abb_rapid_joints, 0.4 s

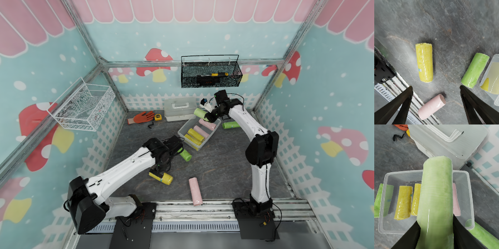R joints 18 125 121 -56 -18 -28, 498 -94 176, 37 43 -82, 76 -65 0, 37. L joints -45 79 68 -76 -11 -107, 190 165 145, 15 12 -98, 89 -45 8, 86. Camera -54 42 797, 62 -1 -78, -1 -100 0
T_ROB_R: MoveAbsJ [18.1,124.8,121.4,-56.1,-17.7,-27.6], vmax, fine, tool0;
T_ROB_R: g_MoveTo 36.7;
T_ROB_L: MoveAbsJ [-45.1,79.5,67.8,-76.3,-11.4,-107.0], vmax, fine, tool0;
T_ROB_L: g_MoveTo 85.8;

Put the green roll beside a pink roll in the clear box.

T_ROB_R: MoveAbsJ [16.7,130.9,127.7,-57.2,-20.1,-29.7], vmax, fine, tool0;
T_ROB_R: g_MoveTo 24.0;
T_ROB_L: MoveAbsJ [-44.1,77.4,60.5,-75.2,-9.7,-107.0], vmax, fine, tool0;
T_ROB_L: g_MoveTo 85.6;
